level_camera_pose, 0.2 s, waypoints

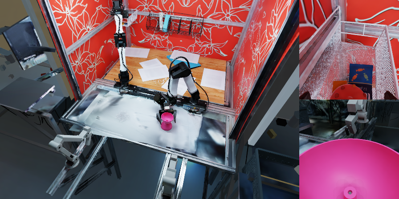R 127 980 803, 11 12 -99, -99 5 -11, 95. L -252 588 1793, 12 33 94, 99 -1 -12, 85. Camera 1031, 0 69 72, 100 0 0
R532745451511512401401505489095 L437647698512533594599499488085

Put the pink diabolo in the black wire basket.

R530746449507513401400502493096
